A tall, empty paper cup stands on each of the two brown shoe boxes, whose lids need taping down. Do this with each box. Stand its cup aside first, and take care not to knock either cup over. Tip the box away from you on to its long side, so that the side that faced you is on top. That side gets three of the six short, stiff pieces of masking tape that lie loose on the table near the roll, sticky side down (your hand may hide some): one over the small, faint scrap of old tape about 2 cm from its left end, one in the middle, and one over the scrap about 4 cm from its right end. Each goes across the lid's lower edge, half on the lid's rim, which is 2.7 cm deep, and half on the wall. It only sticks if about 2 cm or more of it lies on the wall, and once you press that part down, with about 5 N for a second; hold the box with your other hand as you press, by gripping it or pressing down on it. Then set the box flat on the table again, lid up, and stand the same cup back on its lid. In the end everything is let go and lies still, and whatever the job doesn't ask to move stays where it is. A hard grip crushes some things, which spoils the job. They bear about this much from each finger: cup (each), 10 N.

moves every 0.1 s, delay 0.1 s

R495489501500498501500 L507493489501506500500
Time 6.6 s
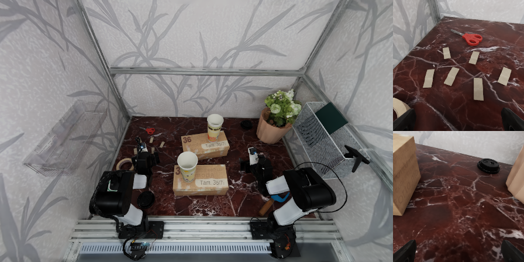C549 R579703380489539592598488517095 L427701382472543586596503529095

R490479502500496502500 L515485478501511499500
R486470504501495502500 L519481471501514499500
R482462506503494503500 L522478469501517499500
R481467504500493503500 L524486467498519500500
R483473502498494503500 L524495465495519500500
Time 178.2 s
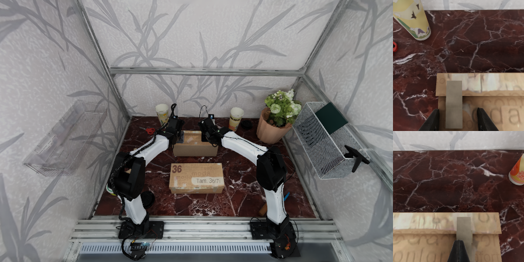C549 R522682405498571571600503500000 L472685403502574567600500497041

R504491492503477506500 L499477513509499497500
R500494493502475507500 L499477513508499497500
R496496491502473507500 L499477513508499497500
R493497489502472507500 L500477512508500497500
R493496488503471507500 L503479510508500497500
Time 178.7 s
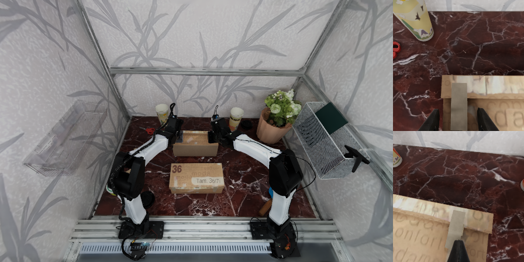C549 R526681403477569568597510522000 L471685404501573568600500499042

R494495487503471507500 L506484506506501498460
R494494486503471507500 L506488501504501498460
R495494485503471507500 L505491499503501499481
R494495483503470507500 L505492499503501499500
R495502483500477505500 L503497496501501499500
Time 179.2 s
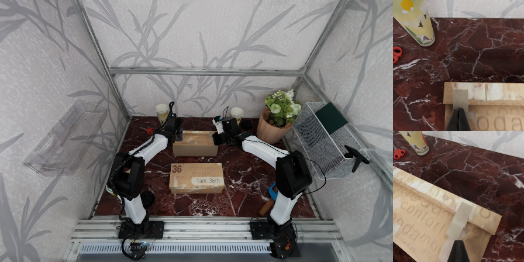C549 R527681401454566559586517548000 L471683405501571570600499499000

R496508483498484502500 L503502494499501500500
R496511483497490501500 L502506492497501500500
R498513484496493500500 L502509490496502501500
R499513486496495499500 L501513488495502501500
R498510488497496500500 L502515487494502501500
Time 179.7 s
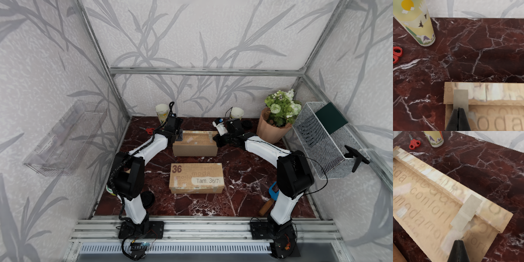C549 R527683398446566551579519559000 L470683405501572570600499499000

R499510489497496500500 L502517487493502501500
R500510490497497500500 L502518487493502501500
R499509490497497500500 L502519487493502501500
R499510490497497500500 L503521487493502501500
R499510491497497500500 L503521487493502501500
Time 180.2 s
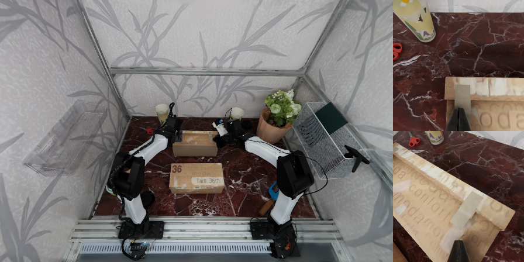C549 R527684397446567551579519559000 L470685404501573568600500499000

R500510491497497500500 L503519488494502501500
R499508492497497500500 L503519488494502501500
R499508491497497500500 L502519489494502501500
R498508491497497500500 L502519489494502501500
R499508492497497500500 L502519489493502501500
R499507492498497500500 L502519488493502501500
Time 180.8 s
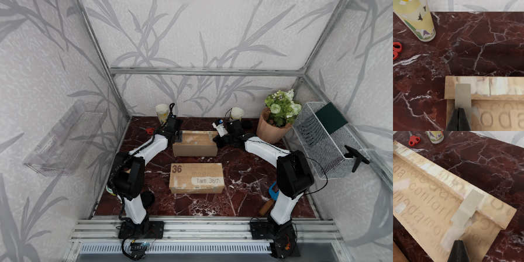C549 R527685397446567550578520559000 L470685404501573568600500499000

R500507493498497500500 L501519488493501501500
R500507493498498500500 L502518488493501501500
R500506494497499499500 L501518489493501501500
R500507494497499499500 L501518488493501501500
R500507494497499499500 L501518489493501501500
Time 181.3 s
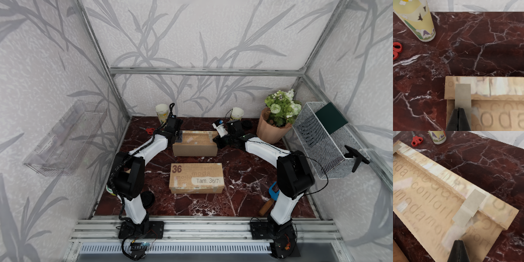C549 R527685397444566550577520560000 L470685404501573568600500499000

R500506495497499499500 L501518488493501501500
R501506495497500499500 L501518488493501501500
R501506495497500499500 L501518488493501501500
R501506495497500499500 L501518489493501501500
R501506496497500499500 L501518489493501501500
R501506496497500499500 L501518488493501501500
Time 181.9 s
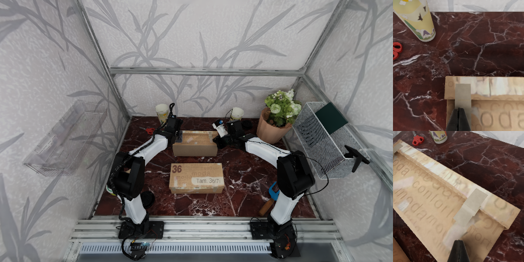C549 R526685396444566550577520561000 L470685404501573568600500499000

R501505497 L501518488493501501500
R500505498 L501518489493501501500
R501505498 L501518488493501501500
R500504498 L501518488493501501500
R501505498 L501518488493501501500
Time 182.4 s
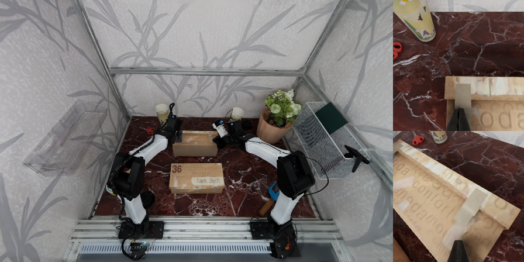C549 R526685396444566549577520561000 L470685404501573568600500499000

R501505498 L501518488493501501500
R500504498 L502506495498501499514
R500504498 L504494501502501498507
R501504498 L505482507506501497505
R501504498 L506470513510500496500
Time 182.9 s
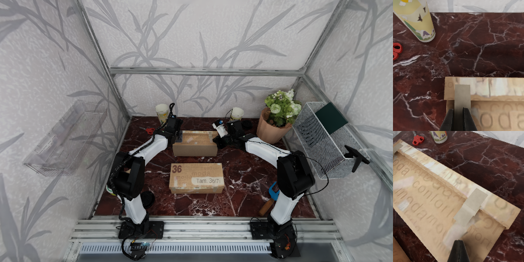C549 R526685396444566549577520561000 L470685404501573568600500499008

R501504498 L506471513510500496500
R500504498 L506471512510500496500
R500505499 L505474510509500497500
R501505500 L505476509508500497500
R501505500 L504476508507500497500
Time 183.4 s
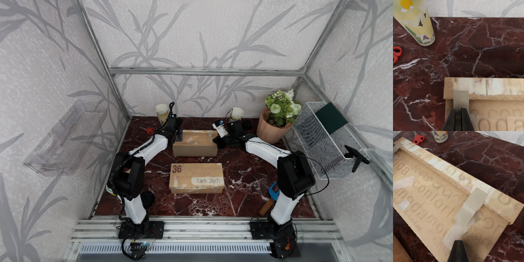C549 R526685396443566549576520561000 L470684405501571570600499499006

R501505500 L504477508507500497500
R500505500 L490473505505499497500
R500505500 L475472499502497498500
R501505500 L466472494500496498500
R500505500 L458485490497495499509
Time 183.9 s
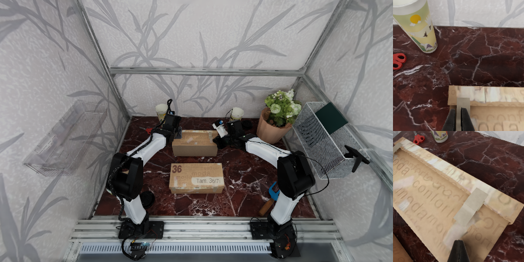C549 R526685396443566549576520561000 L468678407501568573600497501006

R501505500 L459500487495496500509
R500505500 L464512486493497500505
R500504500 L465525484491498500500
R501505500 L466532483491498500500
R500505500 L465535483491498499500
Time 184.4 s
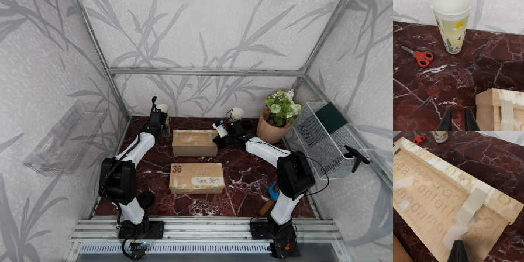C549 R526685396443566549576520561000 L451676406495570571599497510014

R500504500 L475525487494499499500
R501505500 L476521490496499499510
R501505500 L475521491497499499510
R500505500 L468527490496498499506
R500505500 L474523491497498499500
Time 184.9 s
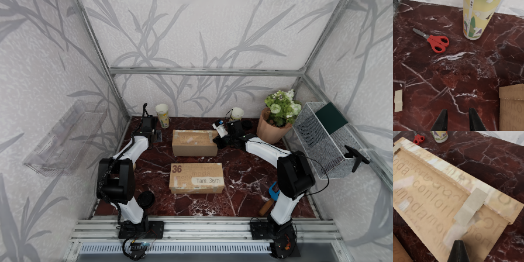C549 R526685396443566549576520561000 L438686402492575566599498515023

R500505500 L475523492497498499500
R500505500 L475527492496499498500
R500505500 L469533490494498498500
R500505500 L475531490494498499500
R501505500 L477535490493499499510
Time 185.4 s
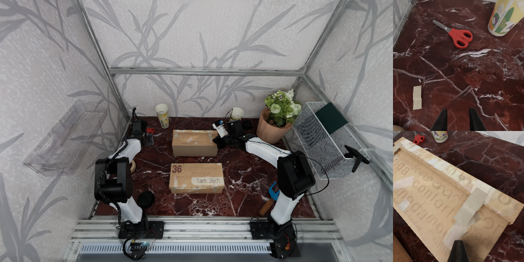C549 R526685396443566549576520561000 L425692400487576564598498522024

R500504500 L477537489493499498510
R500505500 L471539489493499498506
R500505500 L474536489493498498500
R500505500 L480532490494499498500
R500505500 L487528491495501498500
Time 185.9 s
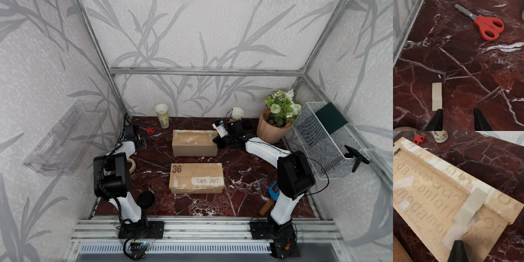C549 R526685396443566549576520561000 L413700398484579559596500527034

R500505500 L487527491495500498500
R501505500 L487527490494500497500
R500505500 L491526490494500497500
R500505500 L494524491495501497500
R500505500 L495521492496501497500
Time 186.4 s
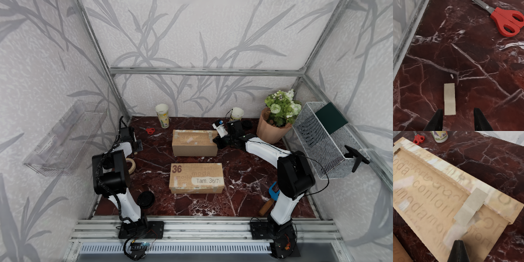C549 R526685396443566549576520561000 L407705397483580557596500529034

R500504500 L496521492496501497500
R500505500 L496522491495500497500
R500505500 L496523490495500497500
R500505500 L498522491495500497500
R500505500 L500519491495501497500
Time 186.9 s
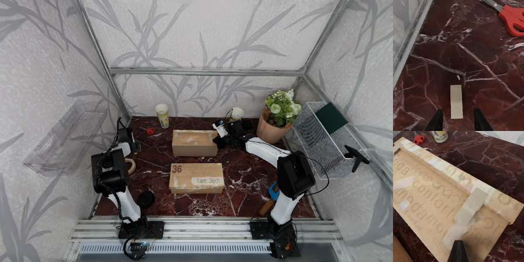C549 R526685396443566549576520561000 L405706397482580557596500530034

R500505500 L502518491495501497500
R501505500 L503517492496501497500
R500505500 L503517492496501497500
R500505500 L503517492496501497500
R500505500 L503515492496501498500
